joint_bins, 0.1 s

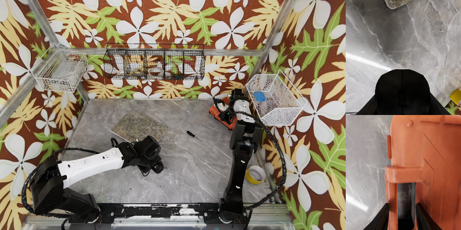R joints -12 136 121 -57 -8 -52, 529 -392 59, 31 6 -95, 62 -77 16, 38. L joints -53 86 59 -38 0 -90, 210 27 98, 24 -33 -91, 54 -74 40, 57. Camera -118 -57 882, 63 -1 -78, 0 -100 1

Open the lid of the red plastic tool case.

128 127 126 128 128 127 103 128 128 128 128 128 128 82
